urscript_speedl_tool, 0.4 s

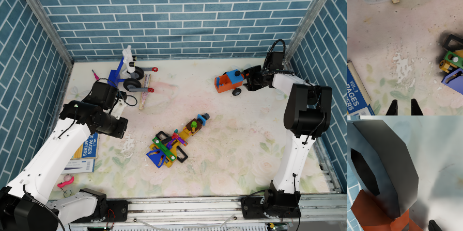R 325 783 670, -34 71 61, 29 70 -66, 54. L -200 671 348, 11 94 32, 95 -1 -30, 16. Camera 833, -1 86 51, 100 1 0

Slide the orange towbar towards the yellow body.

speedl(in_tool([-0.002, -0.001, 0.000, 0.00, 0.00, 0.00]), a=5) # right
rq_move(104) # right
speedl(in_tool([0.000, 0.000, 0.000, 0.00, 0.00, 0.00]), a=5) # left
rq_move(209) # left
